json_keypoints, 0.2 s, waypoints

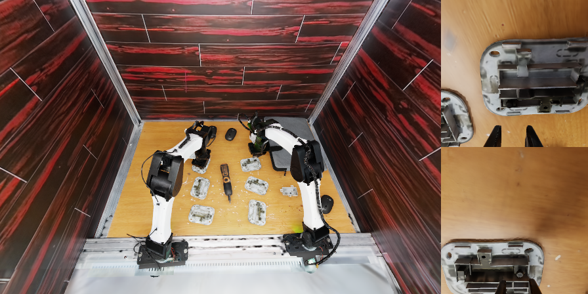R 426 -155 48, 4 1 -100, 13 -99 -1, 19. L 384 136 47, 3 -2 -100, 92 -39 4, 18. Camera -109 90 862, 60 -5 -80, -7 -100 1
{"right": {"points": [421.4, -156.5, 168.4, 423.2, -135.5, 48.7, 428.0, -174.1, 48.3]}, "left": {"points": [380.3, 138.0, 167.2, 401.5, 128.5, 47.9, 366.6, 143.1, 46.6]}}

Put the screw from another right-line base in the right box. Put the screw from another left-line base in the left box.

{"right": {"points": [420.7, -156.3, 166.6, 423.0, -135.3, 46.9, 427.8, -173.8, 46.5]}, "left": {"points": [380.0, 138.2, 167.3, 402.0, 128.9, 48.1, 365.8, 144.0, 46.7]}}
